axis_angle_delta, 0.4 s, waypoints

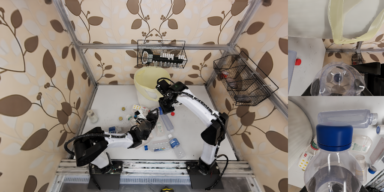R 304 -58 211, 13 13 -98, -94 -29 -17, 50. L 284 -9 210, 89 -45 -10, 6 -9 99, 49. Camera -126 65 883, 63 0 -77, 1 -100 0

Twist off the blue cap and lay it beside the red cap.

right position: 0.2 -1.7 0.7; rotation: 0.85 0.29 0.43 2.1; gripper: 9.4
left position: 0.0 0.1 0.3; rotation: -0.71 -0.22 -0.67 1.9; gripper: 3.0
